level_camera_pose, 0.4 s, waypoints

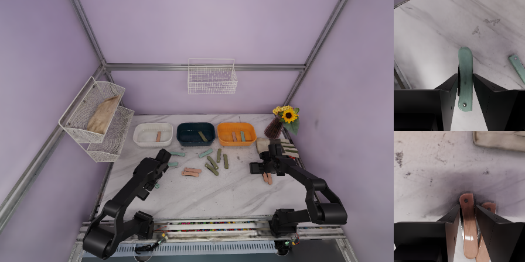R 384 860 423, -1 93 37, 100 0 4, 20. L -220 786 314, -33 93 17, 48 1 88, 19. Camera 881, 1 77 63, 100 -1 0
R596715356499593537600500504020 L445697329467593517548501588019

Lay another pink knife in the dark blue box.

R595695357498593538600500504000 L445695330467593518549501587000
